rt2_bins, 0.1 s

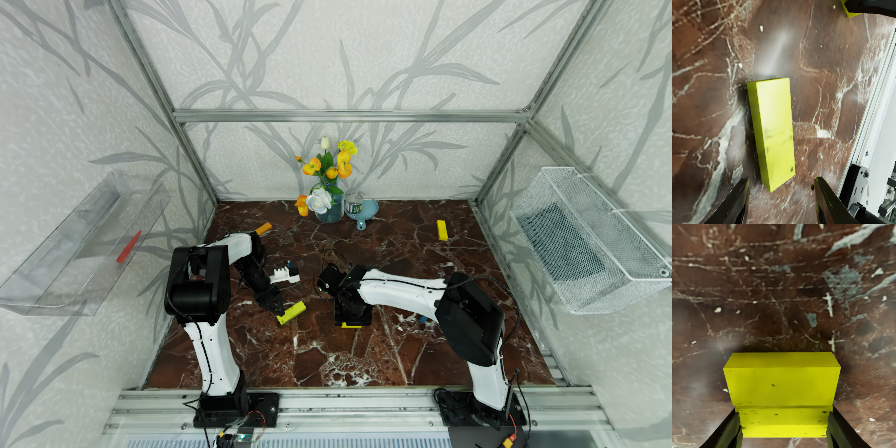R 216 11 18, -1 0 -100, 0 -100 0, 59. L 248 231 38, -46 -48 -75, -66 -38 65, 47. Camera -49 58 796, 64 0 -77, 0 -100 0

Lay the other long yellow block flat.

0 128 128 128 128 128 128 127 129 129 130 128 128 128 129
